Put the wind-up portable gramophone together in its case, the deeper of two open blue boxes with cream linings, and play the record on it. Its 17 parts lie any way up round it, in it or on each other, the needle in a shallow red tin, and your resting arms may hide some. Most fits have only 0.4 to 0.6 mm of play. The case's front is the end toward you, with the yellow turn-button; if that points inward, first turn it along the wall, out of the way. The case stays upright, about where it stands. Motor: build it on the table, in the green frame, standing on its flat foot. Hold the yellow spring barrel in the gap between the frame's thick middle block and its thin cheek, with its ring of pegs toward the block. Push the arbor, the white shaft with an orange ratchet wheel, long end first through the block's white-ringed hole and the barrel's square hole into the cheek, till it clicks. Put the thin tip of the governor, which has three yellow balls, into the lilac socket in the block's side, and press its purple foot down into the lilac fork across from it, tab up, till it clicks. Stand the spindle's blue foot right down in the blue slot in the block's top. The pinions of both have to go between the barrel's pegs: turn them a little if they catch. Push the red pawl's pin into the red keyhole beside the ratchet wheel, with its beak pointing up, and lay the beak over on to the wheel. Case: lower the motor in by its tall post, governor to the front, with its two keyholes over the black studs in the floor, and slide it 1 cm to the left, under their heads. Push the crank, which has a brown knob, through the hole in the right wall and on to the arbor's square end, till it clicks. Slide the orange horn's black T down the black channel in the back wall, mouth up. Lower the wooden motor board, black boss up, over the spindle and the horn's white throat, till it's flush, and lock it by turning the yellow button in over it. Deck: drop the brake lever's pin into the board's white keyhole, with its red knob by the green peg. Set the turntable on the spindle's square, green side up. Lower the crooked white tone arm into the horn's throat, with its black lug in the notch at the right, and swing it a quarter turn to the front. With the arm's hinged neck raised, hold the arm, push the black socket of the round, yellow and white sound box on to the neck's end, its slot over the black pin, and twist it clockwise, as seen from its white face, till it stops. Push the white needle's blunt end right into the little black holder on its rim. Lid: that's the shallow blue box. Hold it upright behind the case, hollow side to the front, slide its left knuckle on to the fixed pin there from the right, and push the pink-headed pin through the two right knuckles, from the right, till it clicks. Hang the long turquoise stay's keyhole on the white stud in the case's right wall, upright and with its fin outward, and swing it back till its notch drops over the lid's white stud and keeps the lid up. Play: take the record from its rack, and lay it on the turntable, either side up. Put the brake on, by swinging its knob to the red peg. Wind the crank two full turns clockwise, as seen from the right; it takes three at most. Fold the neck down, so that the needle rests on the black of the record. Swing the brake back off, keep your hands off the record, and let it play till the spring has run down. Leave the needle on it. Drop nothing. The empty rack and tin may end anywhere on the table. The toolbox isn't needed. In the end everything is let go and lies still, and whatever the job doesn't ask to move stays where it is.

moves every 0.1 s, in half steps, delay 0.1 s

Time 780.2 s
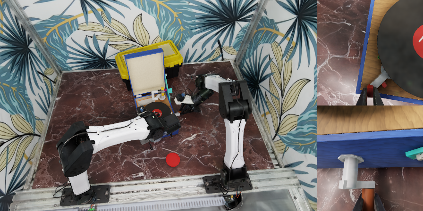C556 R525714384432568472472511595015 L485694350481587545590497544011

R516512457497500494490 L496534482483502507490
R516502455495498492490 L496534482483502507490
R514498453489498491490 L496534482483502507490
R514494451487498491490 L496534482483502507490
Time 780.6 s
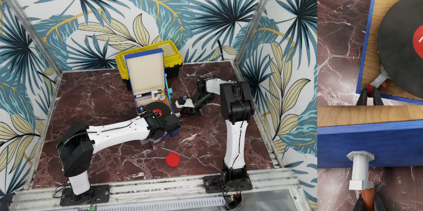C556 R525715381430567474473509596015 L485694350481587545590497544011

R513482445483498493490 L496534482483502507490
R513472435478498494490 L496534482483502507490
R511472441480498494490 L496534482483502507490
R510474447480498494490 L496534482483502507490
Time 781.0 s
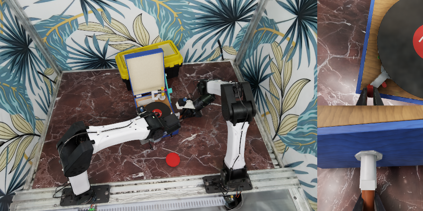C556 R526715378431568474474510596015 L485694350481587545590497544011

R508474452482498497490 L496534482483502507490
R508476454482498497490 L496534482483502507490
R508474456482498497490 L496534482483502507490
R506476456482498497490 L496534482483502507490
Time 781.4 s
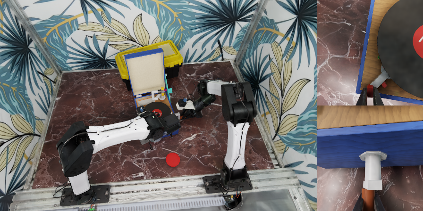C556 R526715377431568474474510596015 L485694350481587545590497544011

R505478460482498497490 L496534482483502507490
R505480466484498499490 L496534482483502507490
R502486472486498499490 L496534482483502507490
R500490478490498501490 L496534482483502507490
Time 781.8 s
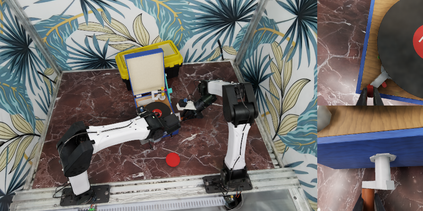C556 R527713375432568472474514595015 L485694350481587545590497544011

R500494482490498501490 L496534482483502507490
R499496484492498501490 L496534482483502507490
R499496484492498501490 L496534482483502507490
R500482474490500501490 L496534482483502507490
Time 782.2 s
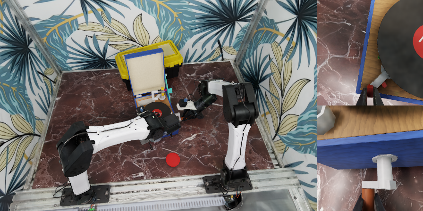C556 R527712374433568471474514595015 L485694350481587545590497544011

R503468464488500501490 L496534482483502507490
R500452472492500503490 L496534482483502507490
R495442484496500506490 L496534482483502507491
R490444495495500508490 L496534482483502507490
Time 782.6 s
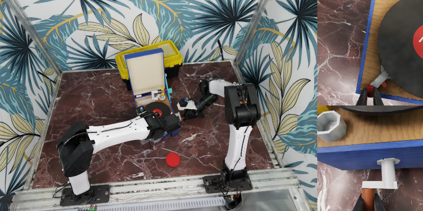C556 R528709373433569472474513596015 L485694350481587545590497544011

R488444501497502508490 L496534482483502507490
R487448511497502508490 L496534482483502507490
R486452519499502508490 L496534482483502507490
R484452529501502508490 L496534482483502507490
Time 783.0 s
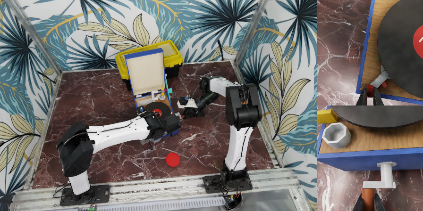C556 R527706374433569472473513595015 L485694350481587545590497544011

R483458537503502508490 L496534482483502507490
R484468545503504508490 L496534482483502507490
R484478551503504508490 L496534482483502507490
R482498575513504509490 L496534482483502507490
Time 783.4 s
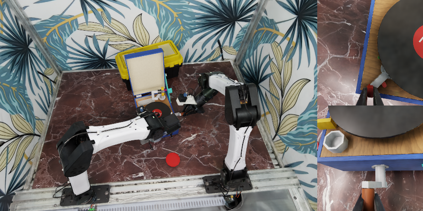C556 R527703376435570471472514595015 L485694350481587545590497544011

R478514598525504508490 L496534482483502507490
R480516599529504508490 L496534482483502507490
R480534597529504508490 L496534482483502507490
R482552599532504507490 L496534482483502507490
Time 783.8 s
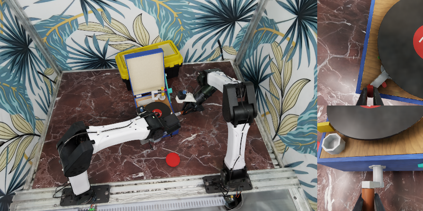C556 R526702377436569467471518594015 L485694350481587545590497544011

R487572589528504504490 L496534482483502507490
R489590581526504502490 L496534482483502507490
R489588583528504500490 L496534482483504507490
R491592580530502499490 L496534482483502507490
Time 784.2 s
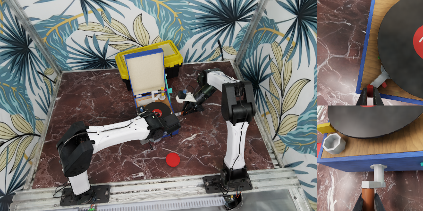C556 R527703377435567463472524593015 L485694350481587545590497544011

R492598576532502499490 L496534482483502507490
R492598572534502499490 L496534482483504507490
R490592569538502501490 L496534482483502507490
R490586573540502499490 L496534482483502507490
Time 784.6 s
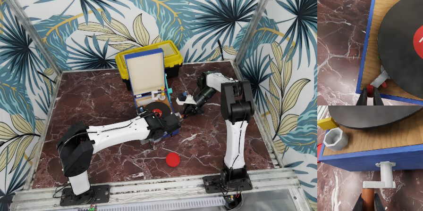C556 R527706374436565460472529591015 L485694350481587545590497544011

R491584565536500499490 L496534482483504507490
R491584559530500497490 L496534482483504507490
R492584553528500496490 L496534482483504507490
R492584548524500496490 L496534482483504507490
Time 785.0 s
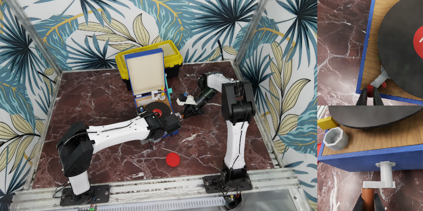C556 R527706374434565461472527592015 L485694350481587545590497544011

R492582544522500496490 L496534482483504507490
R493582538518500496490 L496534482483504507490
R493582536519500494490 L496534482483504507490
R493582538519498494490 L496534482483504507490
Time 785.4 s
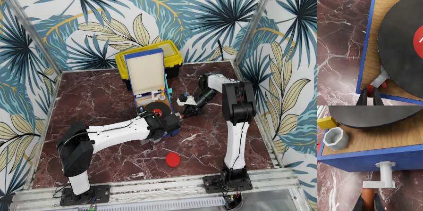C556 R527706374434565463472525593015 L485694350481587545590497544011

R493582538517498493490 L496534482483504507490
R493582538517498493490 L496534482483504507490
R493582538517498493490 L496534482483504507490
R493582538517498493490 L496534482483504507490
R493582538517498493490 L496534482483504507490
R493582538517498493490 L496534482483504507490
R493582538517498493490 L496534482483504507490
R489512517520502506490 L496534482483504507490
R482440499525506516490 L496534482483504507490
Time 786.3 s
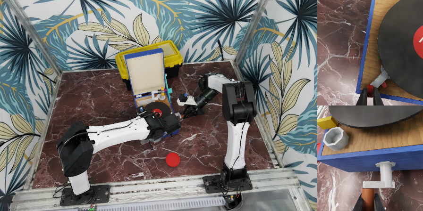C556 R527706374433565464473524593015 L485694350481587545590497544011

R481442510525506516490 L496534482483504507490
R480450520517504513490 L496534482483504507490
R480460522507502513490 L496534482483504507490
R479460530507504513490 L496534482483504507490
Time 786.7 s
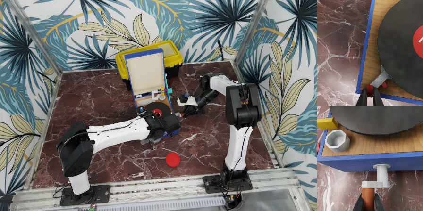C556 R527703375433568472473513595015 L485694350481587545590497544011

R481460541509504511490 L496534482483504507490
R480464548511504511490 L496534482483504507490
R479470554509504511490 L496534482483504507490
R481478561511504511490 L496534482483504507490
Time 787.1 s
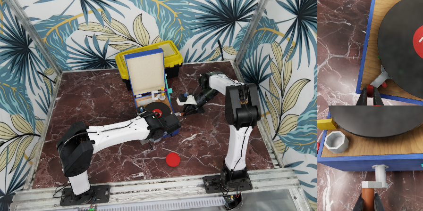C556 R527702376434570471472513595015 L485694350481587545590497544011

R480488573517506511490 L496534482483504507490
R481498583523504510490 L496534482483504507490
R482508591529504508490 L496534482483504507490
R484518599536504507490 L496534482483504507490
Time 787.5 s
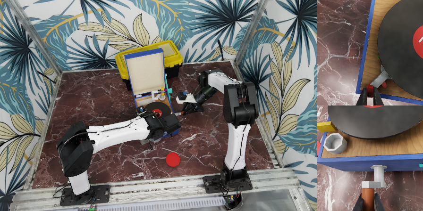C556 R527702377435569468471517594015 L485694350481587545590497544011

R484520597535506509490 L496534482483504507490
R484518593535506509490 L496534482483504507490
R484518593535506509490 L496534482483504507490
R484518593535506509490 L496534482483504507490
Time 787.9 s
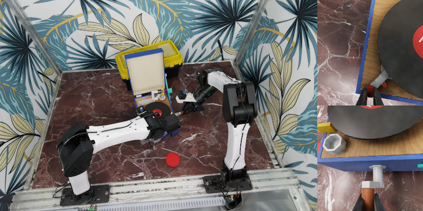C556 R527702377436569467471518594015 L485694350481587545590497544011

R484518593535506509490 L496534482483504507490
R484518593535506509490 L496534482483504507490
R484518593537506509490 L496534482483504507490
R484518591537506509490 L496534482483504507490
R483504587535508511490 L496534482483504507490
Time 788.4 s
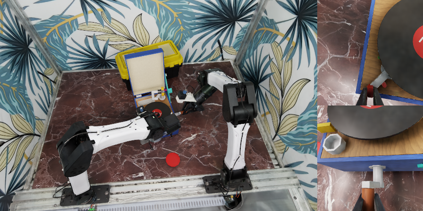C556 R527702377436569467471518594015 L485694350481587545590497544011

R479492579533508515490 L496534482483504507490
R480506593537508513490 L496534482483504507490
R479518609543506510490 L496534482483504507490
R480534619546506508490 L496534482483504507490
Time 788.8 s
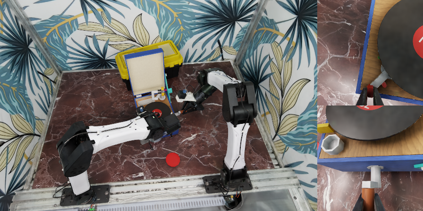C556 R526701379435569468471516594015 L485694350481587545590497544011

R482548623548506506490 L496534482483504507490
R489564607540506499490 L496534482483504507490
R495574588531504495490 L496534482483504507490
R503580562519504490490 L496534482483504507490
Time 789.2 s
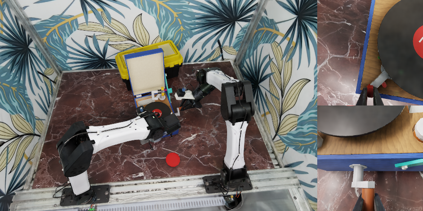C556 R524704385433569473471509595015 L485694350481587545590497544011

R510588543511504487490 L496534482483504507490
R518592524505502482490 L496534482483504507490
R523596508500500480490 L496534482483504507490
R523588508501500482490 L496534482483504507490
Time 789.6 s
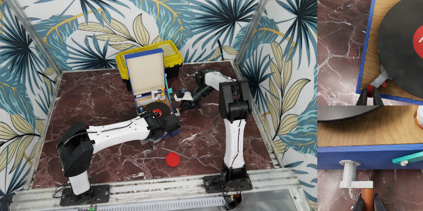C556 R524709386433569472471510595015 L485694350481587545590497544011

R522578500500500482490 L496534482483504507490
R523570494500500482490 L496534482483504507490
R523564484496500482490 L496534482483504507490
R524560476494498481490 L496534482483504507490
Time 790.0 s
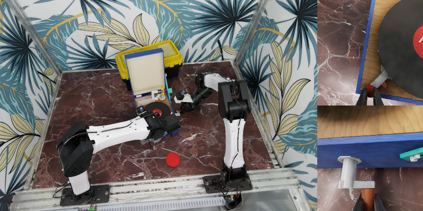C556 R524712385433568471472513595015 L485694350481587545590497544011

R522554478495498484490 L496534482483504507490
R520546478493498483490 L496534482483504507490
R518540479493498485490 L496534482483504507490
R518536477491498485490 L496534482483504507490
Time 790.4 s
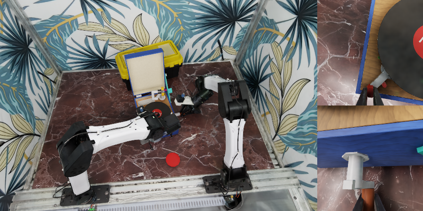C556 R525714382434568469472516595015 L485694350481587545590497544011

R518536471489498485490 L496534482483504507490
R519534467487498485490 L496534482483504507490
R519534463485498483490 L496534482483504507490
R517532469487496485490 L496534482483504507490
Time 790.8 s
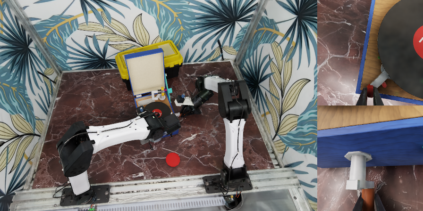C556 R525715381434568468472518594015 L485694350481587545590497544011

R516532471489496485490 L496534482483504507490
R516532473489496485490 L496534482483504507490
R516532473489496485490 L496534482483504507490
R516532473489496485490 L496534482483504507490
R516532473489496485490 L496534482483504507490
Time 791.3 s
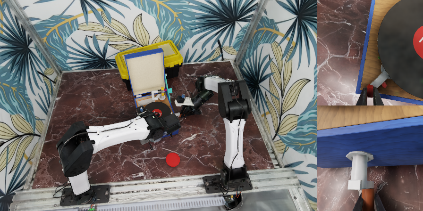C556 R526715381434568467472518594015 L485694350481587545590497544011

R514530475491498485490 L496534482483504507490
R514530475491498487490 L496534482483504507490
R514528477491498485490 L496534482483504507490
R514528481493496487490 L496534482483504507490
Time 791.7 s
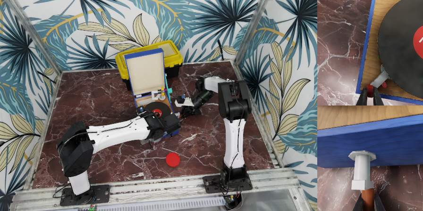C556 R526715380434567467472520594015 L485694350481587545590497544011

R514528481493496487490 L496534482483504507490
R514528481493496487490 L496534482483504507490
R513532489499496488490 L496534482483504507490
R512536497507496489490 L496534482483504507490
R513534487505496490490 L496534482483504507490
R512530477501498492490 L496534482483504507490
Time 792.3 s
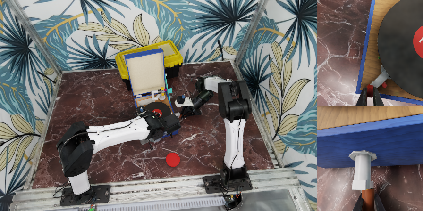C556 R526715380434567467473519594015 L485694350481587545590497544011

R511520463497498494490 L496534482483504507490
R510508453492498495490 L496534482483504507490
R511496441484498497490 L496534482483504507490
R510484433478498496490 L496534482483504507490
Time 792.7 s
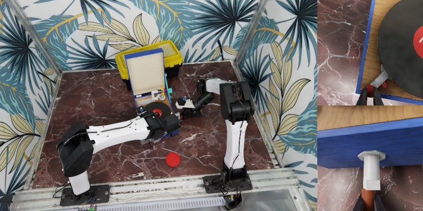C556 R526715377433567469473517595015 L485694350481587545590497544011

R506468430474500500490 L496534482483504507490
R504450426474500504490 L496534482483504507490
R499442442479502506490 L496534482483504507490
R494436455485502509490 L496534482483504507490
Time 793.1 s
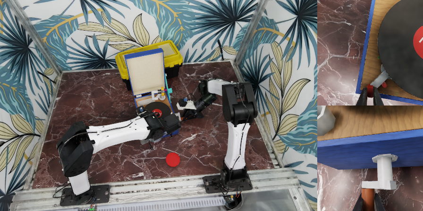C556 R527712374433567469474517595015 L485694350481587545590497544011

R488432471491502511490 L496534482483504507490
R483428485497502516490 L496534482483504507490
R478422500500502518490 L496534482483504507490
R473416512506504521490 L496534482483504507490
